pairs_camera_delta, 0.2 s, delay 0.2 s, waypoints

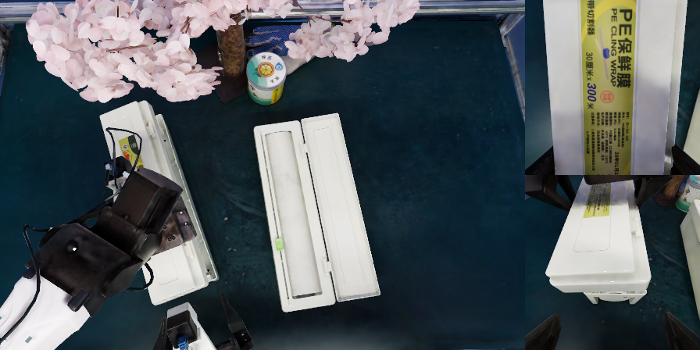R -105 221 625, -31 -61 73, 93 -36 9, 91. L -172 79 649, -1 -8 100, 93 -36 -2, 86. Camera 769, 0 -30 -95

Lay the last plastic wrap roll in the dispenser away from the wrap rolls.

R: position x=-1 y=+0 z=-1 rotation rx=-0.1 ry=-0.2 rz=-0.3 grip=+1 | L: position x=+6 y=-3 z=+14 rotation rx=+0.9 ry=-1.0 rz=-1.0 grip=-41
